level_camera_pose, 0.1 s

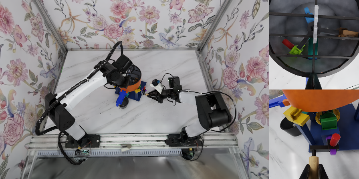R 101 826 434, -86 49 18, 33 24 91, 14. L -64 693 439, 16 93 34, 94 -4 -33, 0. Camera 903, 0 87 50, 100 0 0
R525706358414549518533524591014 L484673360516593534594496467000

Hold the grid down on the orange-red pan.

R526704359415549518534525591000 L484680360511595529594500467000
